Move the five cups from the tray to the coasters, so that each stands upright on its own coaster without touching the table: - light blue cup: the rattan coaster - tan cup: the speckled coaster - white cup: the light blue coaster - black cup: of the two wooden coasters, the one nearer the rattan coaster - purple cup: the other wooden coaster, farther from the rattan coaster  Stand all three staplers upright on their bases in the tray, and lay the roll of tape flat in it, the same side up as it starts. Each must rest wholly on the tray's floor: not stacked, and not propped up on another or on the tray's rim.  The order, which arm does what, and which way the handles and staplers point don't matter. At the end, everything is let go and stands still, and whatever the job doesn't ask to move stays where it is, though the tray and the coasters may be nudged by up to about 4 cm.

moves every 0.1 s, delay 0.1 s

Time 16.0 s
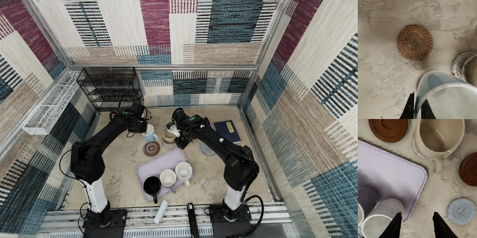C551 R500688356481597517564499577043 L440694389501592538600501497008

L474497570506478499492
L483502555508485498492
L489506542509490498492
L495508519505495499492
L499505512505498499492
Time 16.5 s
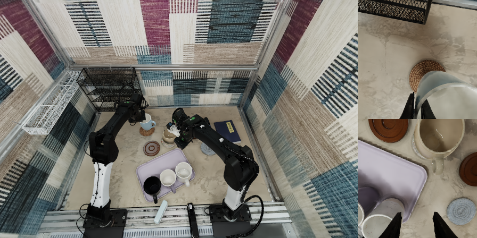C551 R500688356481597517564499577043 L432701410493592539598500518008

L499506505502499500492
L497511497498499501492
L498505498
L499502500
L499499502
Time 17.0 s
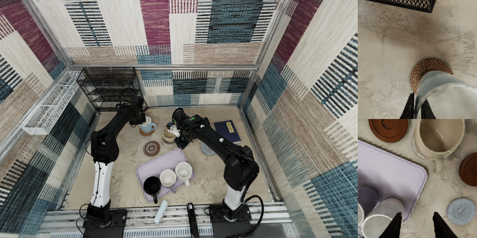C551 R500688356481597517564499577043 L431706409492593536598501519008

L499499502
L500499502
L500499502
L499499502
L499499502
L499499502
L500499502
L499499502
L499499502
L499499502
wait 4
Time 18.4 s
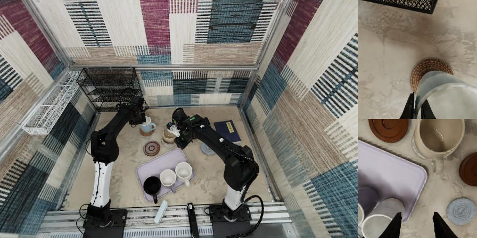C551 R500688356481597517564499577043 L431706410492593536598501519008

hold
R504503490500502500500 L501501500500500500536
R508507479500503500500 L500502500500500500536
R516513461500507500500 L500502499500500500525
R520518449500510499500 L499502496
R518519446500511500500 L500492490
R516518451501512500500 L500481486497501501500
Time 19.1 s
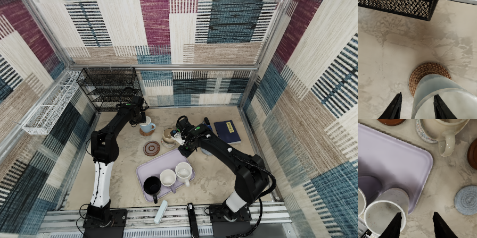C551 R506691343483597518567498574043 L431706411492592539598500520043

R513516464501511501500 L502471478497501501500
R511515473500510500500 L503460472
R506512486500508500500 L510455454497503500500
R503510494499506499500 L516456438495506500500
R501508498499504499500 L519467423491510500500
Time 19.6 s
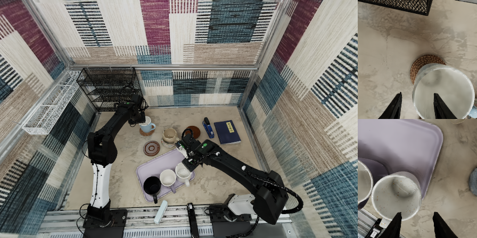C551 R511694330483596521573498568043 L433698404493593537598500519043

R501508498499503499500 L522475420488512499500
R501508498499502499500 L518486429488511499500
R502508497 L514491439489509499500
R502507497 L508496458491506499500
R501505498 L503497472493504499500
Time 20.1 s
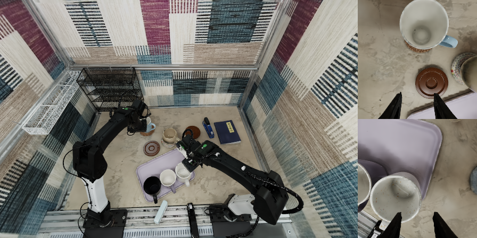C551 R511695330484596521575498567043 L440690381497595531600501507043

R500502499 L500498483495503499500
L499498485495502500500
L499497485496502500500
L499496486496502500500
L499496488497502500500
